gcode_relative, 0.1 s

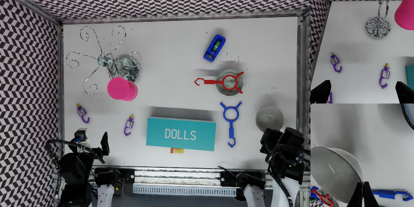R 229 -377 93, 31 -8 -95, -91 24 -32, 3. L 234 326 219, 70 0 -71, 0 -100 0, 93. Camera 377 -4 1071, -2 10 -99, -1 -100 -10

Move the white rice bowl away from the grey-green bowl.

T1 G91 G1 X0.7 Y-1.0 Z-1.8 A-0.2 B-0.2 C0.0 S0.0
